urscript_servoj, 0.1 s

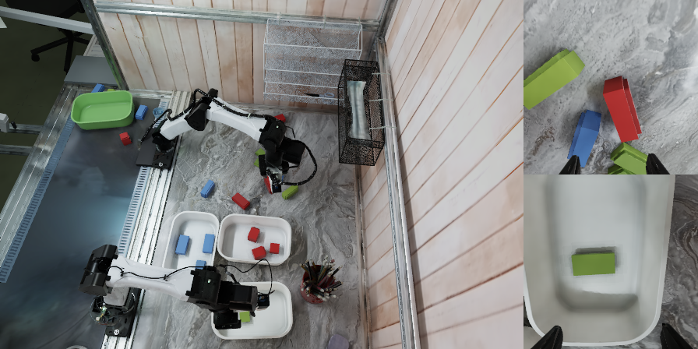R joints -2 98 83 -62 1 -9, 363 -321 141, 22 -2 -98, 12 -99 4, 73. L joints -17 135 125 -80 0 63, 441 169 87, 1 0 -100, -99 -17 -1, 49. Camera 451 -510 1233, -4 51 -86, 100 8 0
servoj([-0.0368, 1.7182, 1.4436, -1.0765, 0.0103, -0.1588]) # right
rq_move(57) # right
servoj([-0.3033, 2.3531, 2.1828, -1.3892, 0.0021, 1.1023]) # left
rq_move(123) # left

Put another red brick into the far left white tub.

rq_move(58) # right
servoj([-0.3314, 2.3494, 2.1625, -1.3627, 0.0051, 0.8399]) # left
rq_move(126) # left
